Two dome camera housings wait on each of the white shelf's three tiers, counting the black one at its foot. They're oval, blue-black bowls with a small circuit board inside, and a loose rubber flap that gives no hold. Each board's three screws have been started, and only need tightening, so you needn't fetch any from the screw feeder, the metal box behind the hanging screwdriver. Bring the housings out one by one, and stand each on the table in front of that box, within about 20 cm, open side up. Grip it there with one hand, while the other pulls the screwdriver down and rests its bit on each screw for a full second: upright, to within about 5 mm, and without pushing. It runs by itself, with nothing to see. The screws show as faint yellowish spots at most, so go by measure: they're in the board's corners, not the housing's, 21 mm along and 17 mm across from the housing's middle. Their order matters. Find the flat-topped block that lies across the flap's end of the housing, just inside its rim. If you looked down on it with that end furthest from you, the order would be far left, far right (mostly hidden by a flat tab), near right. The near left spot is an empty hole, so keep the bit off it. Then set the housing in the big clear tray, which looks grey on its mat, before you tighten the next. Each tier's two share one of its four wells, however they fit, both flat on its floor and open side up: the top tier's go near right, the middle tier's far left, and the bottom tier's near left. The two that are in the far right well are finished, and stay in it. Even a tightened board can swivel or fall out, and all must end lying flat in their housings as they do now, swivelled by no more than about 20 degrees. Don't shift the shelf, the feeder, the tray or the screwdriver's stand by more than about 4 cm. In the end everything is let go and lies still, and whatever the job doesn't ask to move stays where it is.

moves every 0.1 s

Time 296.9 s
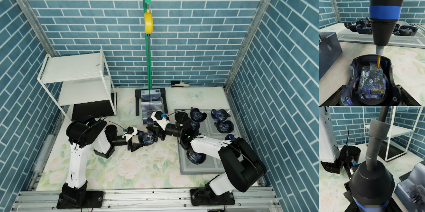C551 R488678361410524536537498593032 L483716363597516520521500402076

R500495501
R500497501
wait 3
R501500503
R502501504499500499490
R502501504
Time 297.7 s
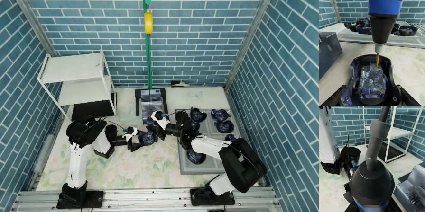C551 R488677361410523536537497593032 L483716363597516520521500402076

R500501503
R501505502
R501508500496500498490
R502512499495500497490
R502514498494499496490
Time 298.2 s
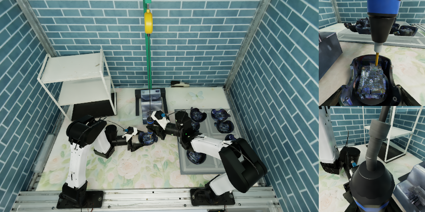C551 R488677362410524536537497593032 L483716363597516520521500402076

R502513498494500497490
R501511499495500497490
R501509499496500498490
R501508500496500498490
R501506500497500499490
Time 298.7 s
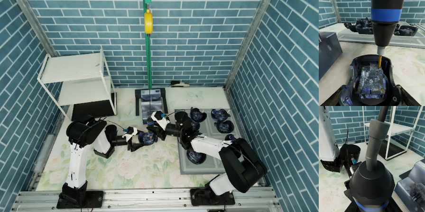C551 R488679361410526536537499593032 L483716363597516520521500402076

R501506500497500499490
R501505500
R501505500
R500504500
R499503500
